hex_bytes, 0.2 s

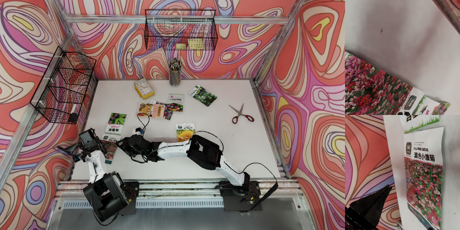R -274 902 393, -85 42 32, 39 91 -16, 43. L -405 927 402, -33 81 49, -46 -59 67, 0. Camera 985, 0 84 54, 100 0 0

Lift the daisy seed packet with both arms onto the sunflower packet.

80888689B80F7CD7ED8807F87B48D17F6801800FFF
